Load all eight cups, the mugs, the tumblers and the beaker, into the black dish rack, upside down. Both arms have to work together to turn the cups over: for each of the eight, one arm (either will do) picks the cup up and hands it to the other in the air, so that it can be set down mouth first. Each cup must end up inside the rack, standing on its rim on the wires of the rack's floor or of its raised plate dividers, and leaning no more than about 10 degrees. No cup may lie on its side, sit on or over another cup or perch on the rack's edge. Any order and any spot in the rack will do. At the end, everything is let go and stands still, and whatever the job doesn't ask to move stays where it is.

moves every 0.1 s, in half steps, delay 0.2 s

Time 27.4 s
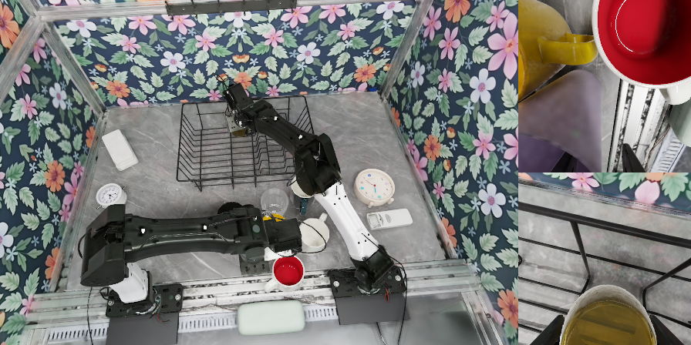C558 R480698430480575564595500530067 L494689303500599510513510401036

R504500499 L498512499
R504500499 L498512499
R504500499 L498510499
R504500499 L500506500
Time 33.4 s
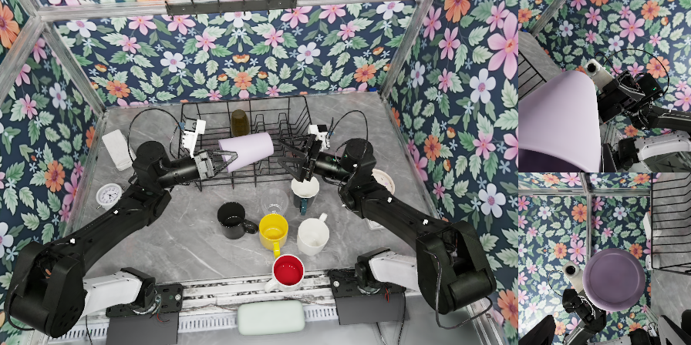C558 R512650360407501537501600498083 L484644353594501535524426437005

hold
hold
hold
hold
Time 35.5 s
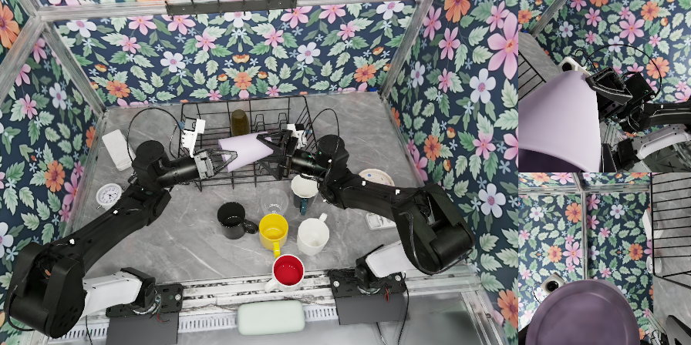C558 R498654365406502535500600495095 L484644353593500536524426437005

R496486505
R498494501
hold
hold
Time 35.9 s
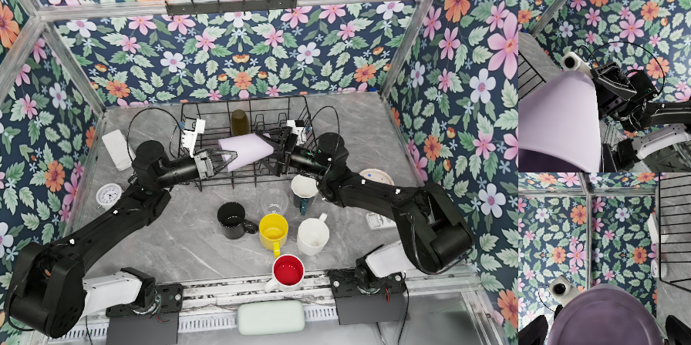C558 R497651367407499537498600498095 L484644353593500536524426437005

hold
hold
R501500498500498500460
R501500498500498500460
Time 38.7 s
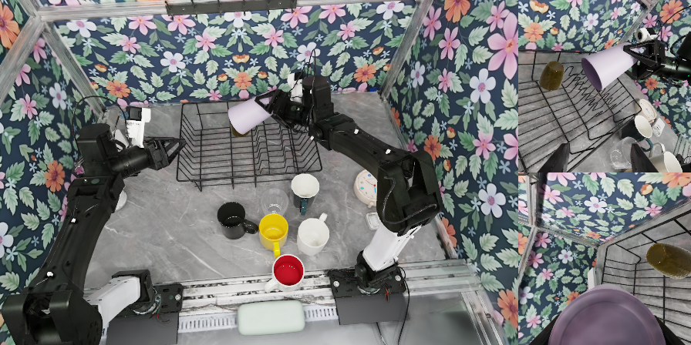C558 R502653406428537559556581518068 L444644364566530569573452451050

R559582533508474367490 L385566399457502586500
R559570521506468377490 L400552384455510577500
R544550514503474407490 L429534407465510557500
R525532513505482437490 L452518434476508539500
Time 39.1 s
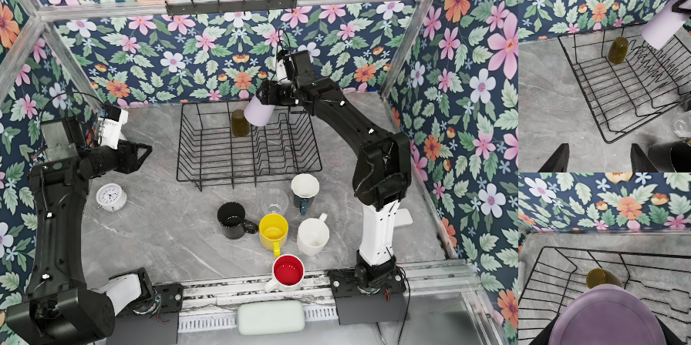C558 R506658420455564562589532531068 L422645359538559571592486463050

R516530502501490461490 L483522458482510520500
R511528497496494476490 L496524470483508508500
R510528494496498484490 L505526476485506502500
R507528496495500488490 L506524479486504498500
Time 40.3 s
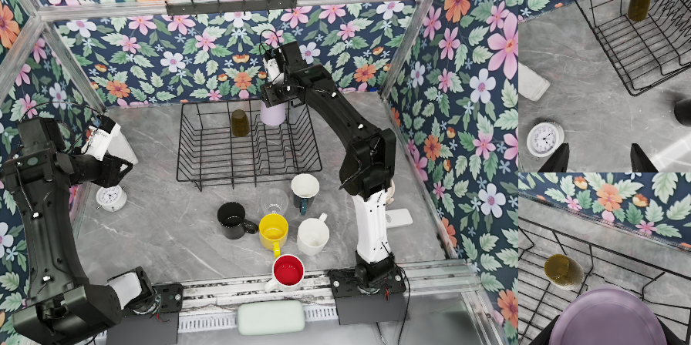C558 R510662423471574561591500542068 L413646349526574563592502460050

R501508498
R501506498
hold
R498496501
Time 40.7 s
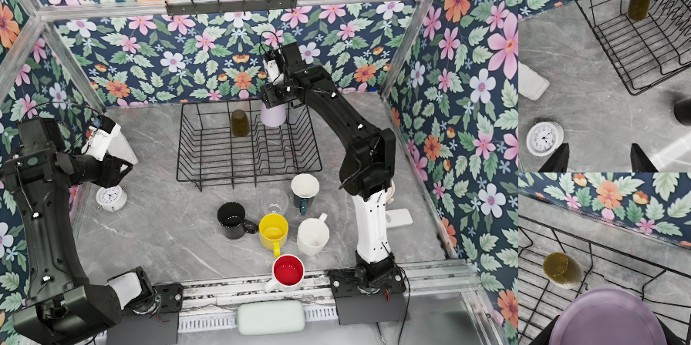C558 R510663423472574561591500542068 L413646349525574562592502460050

R498492501
R498492501
R498492501
R498494501
R498494501
R498494501
R499494502
R499494502
R499494502
R498504508
R496514513
R499528512
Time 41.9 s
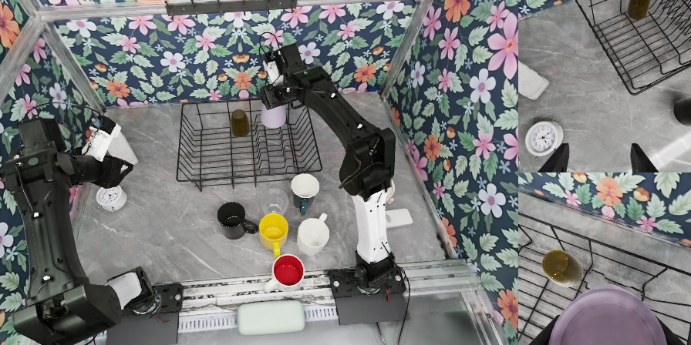C558 R510663422472575560591500542068 L413647349526574562592501461050

R499544510
R501550504496502499490
R504540501494502498490
R504524501
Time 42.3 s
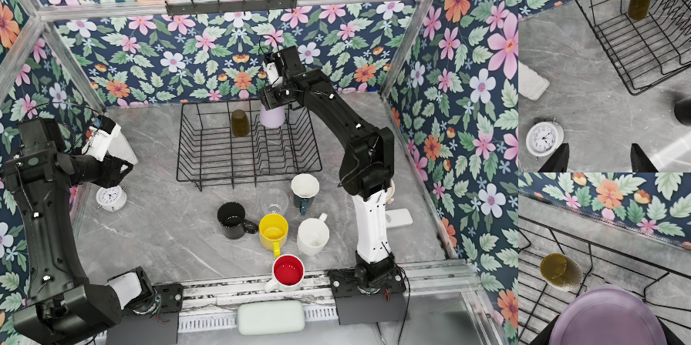C558 R509666423472574561591500542068 L413647349525574562592502460050

R504522501
R504526499
R505522497
R504514499
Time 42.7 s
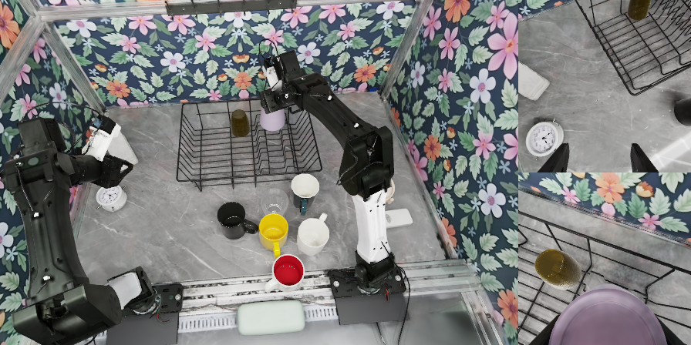C558 R509669423472575560591500542068 L413647349525574562592502460050

R504510499
R504506499
R504506499
R505506497
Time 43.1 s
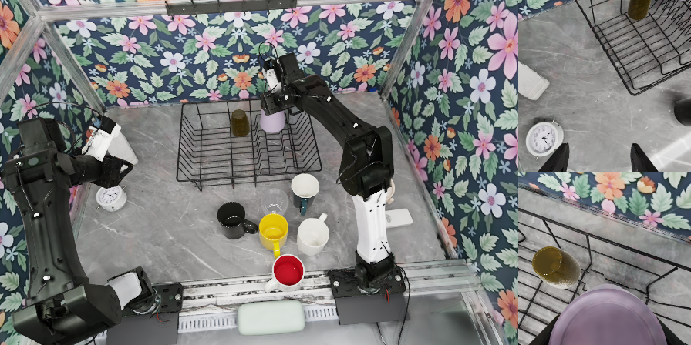C558 R509671423472575560591500542068 L413647349525574562592502461050

R505506497
R504502499
R504498501
hold
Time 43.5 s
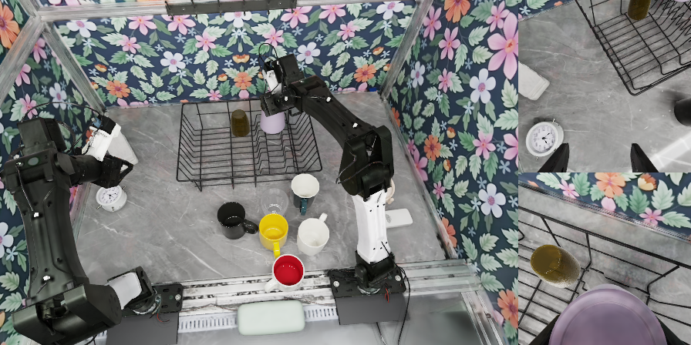C558 R509672423472575560591500542068 L413647349525574562592502461050

hold
R501498498498500499529
R501498498498500499529
R505494491498500499525
R508490486496500499500
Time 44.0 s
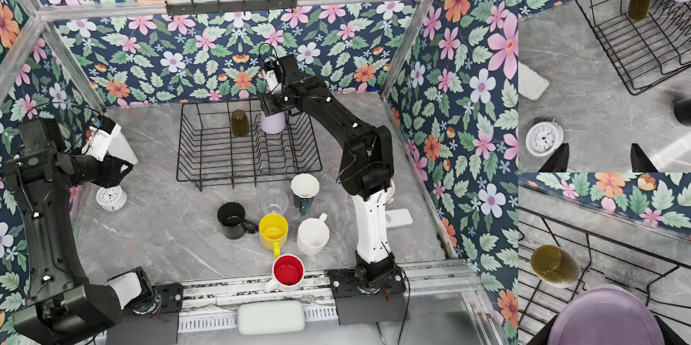C558 R509672423472575560591500542083 L413647349525574562592502461050

R515478469495500496500
R521464454493500496500
R531440434493500496500
R540422418491500495500
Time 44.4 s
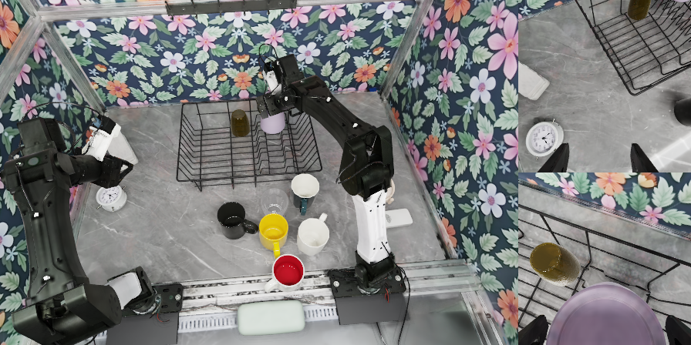C558 R510672422473576559591500542095 L413647349525574562592502461050

R535408412491498495500
R526406414488494492500
R486436417486486490500
R451462416485476487500
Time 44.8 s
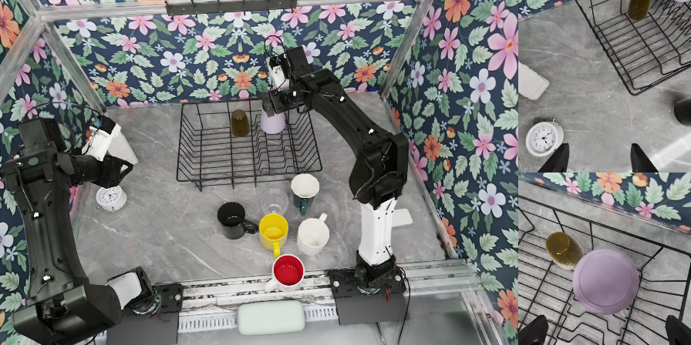C558 R514660413474578557591500541095 L413647349525574562592502461050

R414520391478464481500
R398558376474456476500
R401586364469454469500
R411600359466452465500
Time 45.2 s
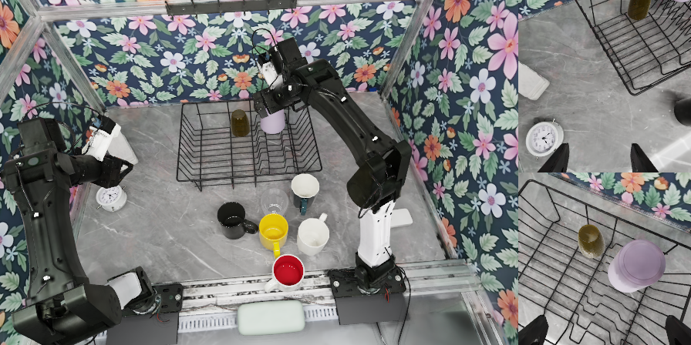C558 R505652401469580551586500552095 L413647349525574562592502461050

R425610352465452461500
R437614347466452457500
R451610336467450455500
R460604331469448454500
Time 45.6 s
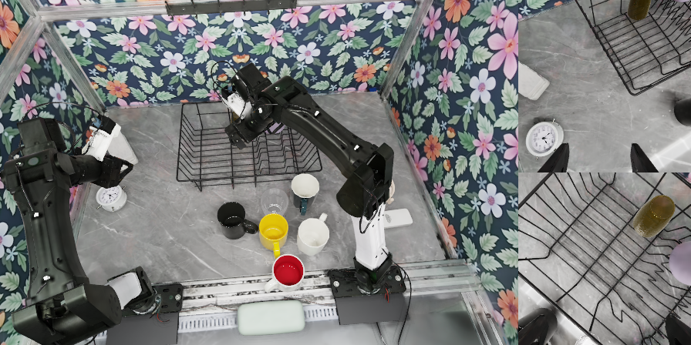C558 R487661379468589534570498571095 L413647349525574562592502461050

R478598328472446453500
R491596325473446449500
R505588329475448449500
R514582333479448450500
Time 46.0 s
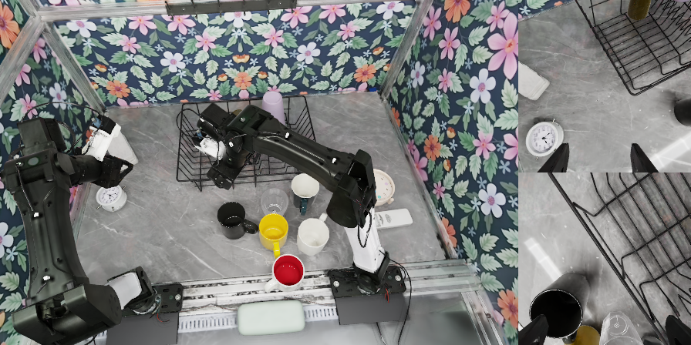C558 R477672353477596516547497588095 L413647349525574562592502461050

R524570370483458456500
R527556404488468463500
R531542450491482473500
R534534476492490477500
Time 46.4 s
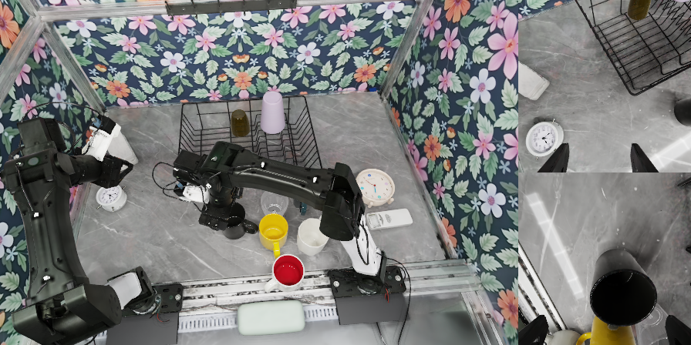C558 R473681329489599505523498597095 L413647349525574562592502461050

R534528489494494477500
R532524490493494479500
R532524490493494479500
R530524490495496480500
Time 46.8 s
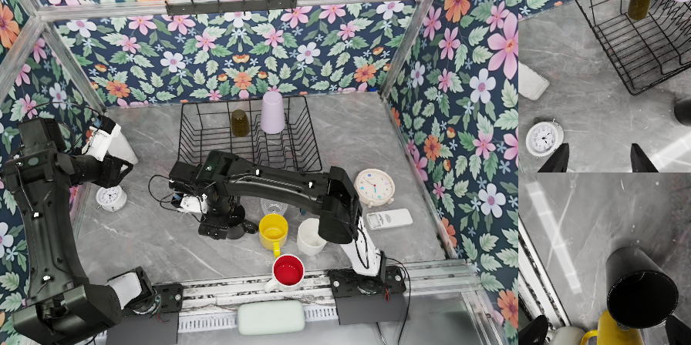C558 R473682325492600504519498598095 L413647349525574562592502461050

R525520493496496484500
R519512493497498489500
R513506497498498493500
R509504498
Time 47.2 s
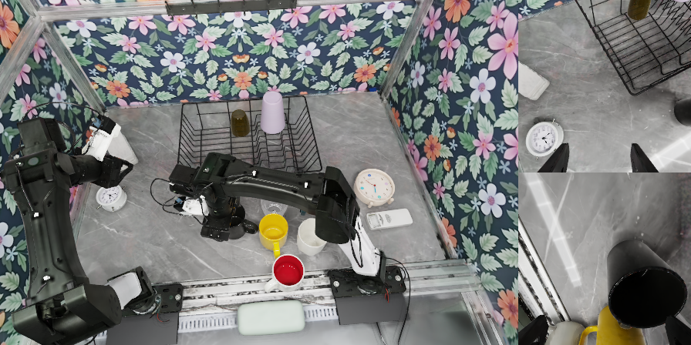C558 R475685325497600502518499598095 L413647349525574562592502461050

R504504499
hold
hold
hold
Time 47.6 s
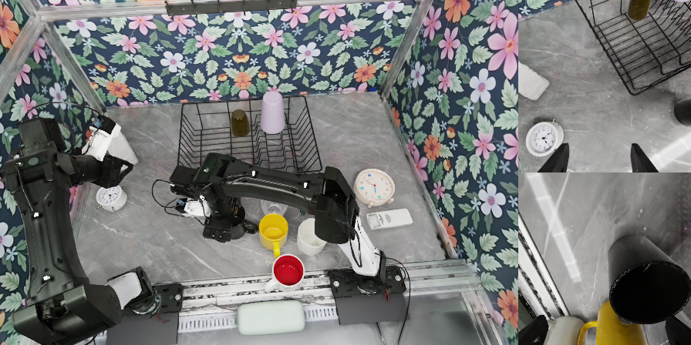C558 R477685324500600501517499599095 L413647349525574562592502461050

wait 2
R498500501500500500460
R498500501500500500460
R498500501500500500461
R498496501501500502481
R498494501501500502490
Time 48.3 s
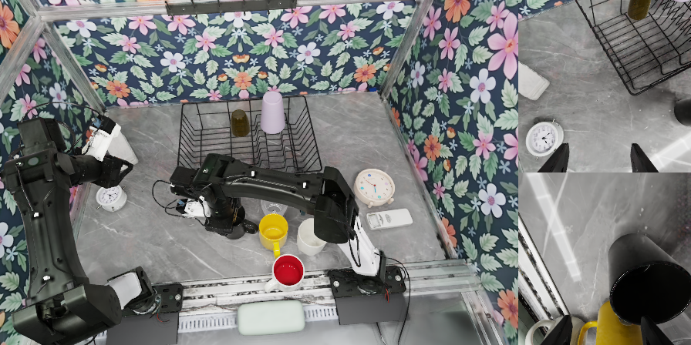C558 R477686324501600501516499599051 L413647349525574562592502461050

R498494501
R498496501
R498496501
R496494501
R491494502503500505500
R488506507502500507500
R487518511504500509500
R491538510504500509500
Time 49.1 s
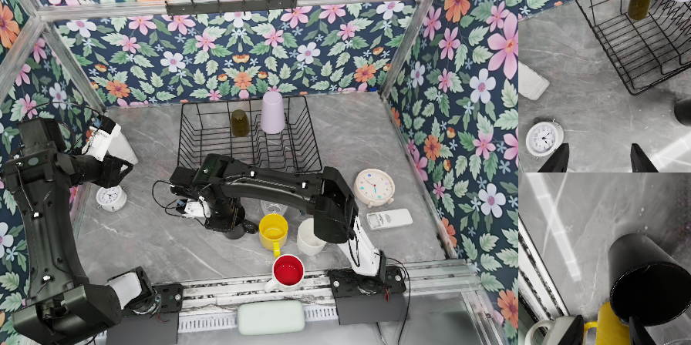C558 R477686324501600501516499599037 L413647349525574562592502461050

R495550511502500507500
R495546509502502507500
R493538509504502509500
R497530503502500507500
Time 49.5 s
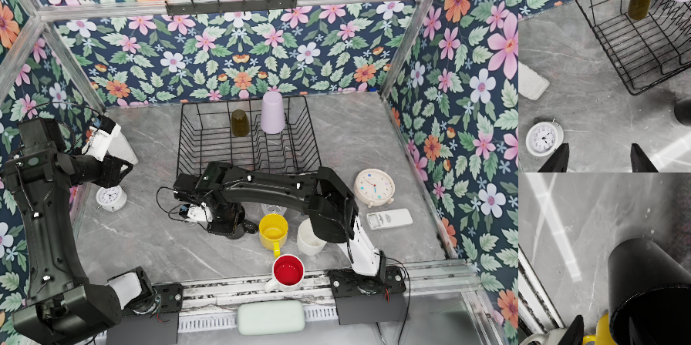C558 R477694324502600501516499599037 L413647349525574562592502461050

R504522501501500502500
R501504502
R499496502
R499494504
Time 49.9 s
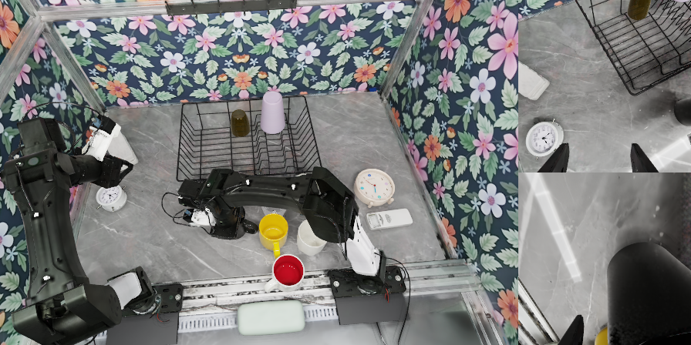C558 R478701324502600501517499599037 L413647349525574562592502461050

R501494502
R501494502
R501494502
R501492502
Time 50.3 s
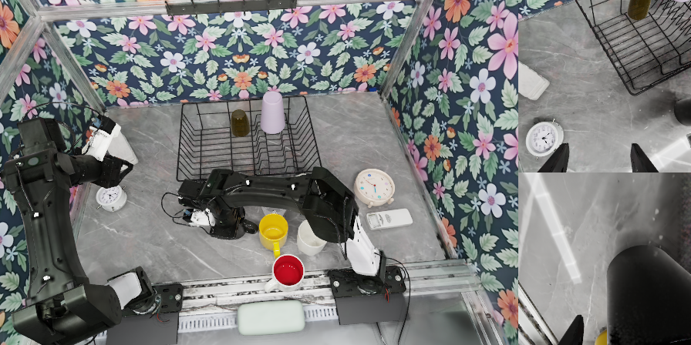C558 R477701325501600501516499599037 L413647349525574562592502461050

R501492502
R501492502
R500492500
R498492499
R498494499
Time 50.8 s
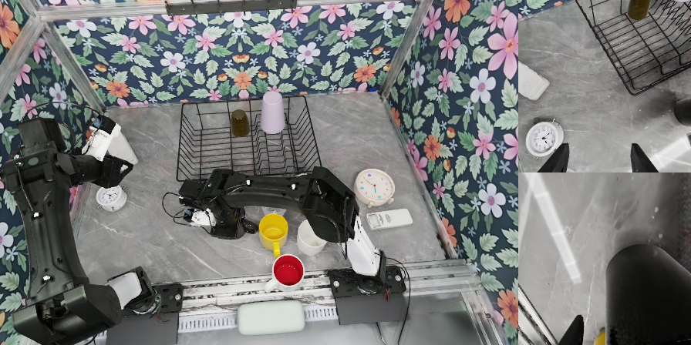C558 R478701325501600501517499599037 L413647349525574562592502461050

hold
hold
hold
R500500500500500500463
R500500500500500500463
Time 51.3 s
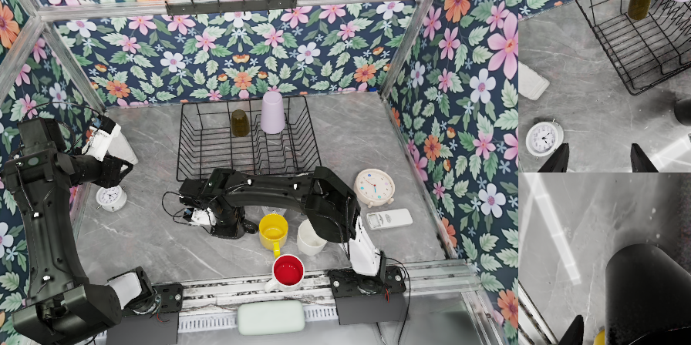C558 R478700325500600501517499599037 L413647349525574562592502461050

R500500500500500500486
R500500500500500500494
R500500500500500500494
R500500500500500500494
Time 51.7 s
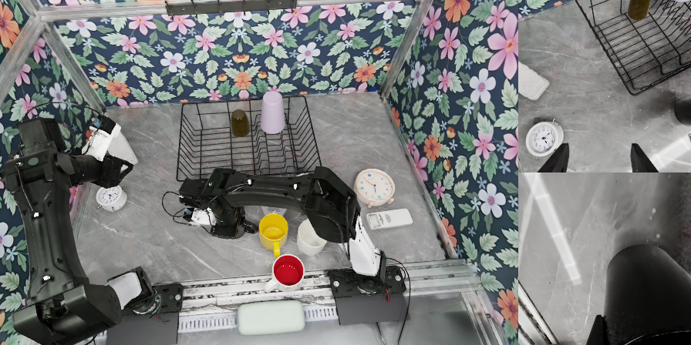C558 R478700325500600501517499599007 L413647349525574562592502461050

R502500499
R504500499499500498494
R502496499497500495494
R502490501498500493494
R490468506
R476448512499500498494
R471416515502500509494
R478392512506500516494
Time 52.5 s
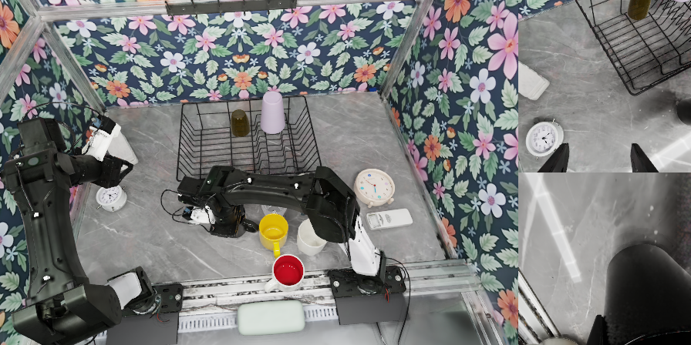C558 R477696325500600501517499599007 L413647349525574562592502461050

R481364507506504531494
R473334507508506546494
R440324521503520571494
R407324536495532592494
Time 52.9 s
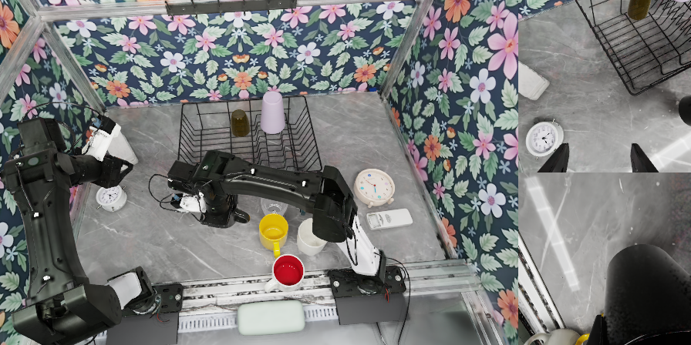C558 R472682327492600504517498599007 L413647349525574562592502461050

R383358562478546606494 L499496504502498499500
R363388586465552617494 L498494508505498497500
R377404598454550618494 L503486528512488487500
R391394600451542621494 L507478548519480476500
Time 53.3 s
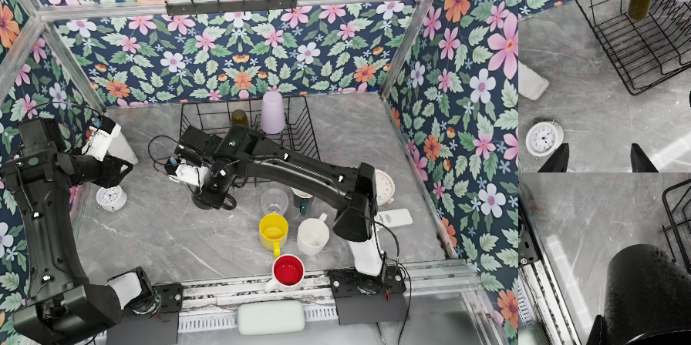C558 R464662333458590506533510594007 L413647349525574562592501461050

R420362592454530626494 L530470571524470451500
R446326582462520633494 L549460584532464432500
R485304562471506631494 L569456580529466413500
R515300550479494627494 L579452572526468401500
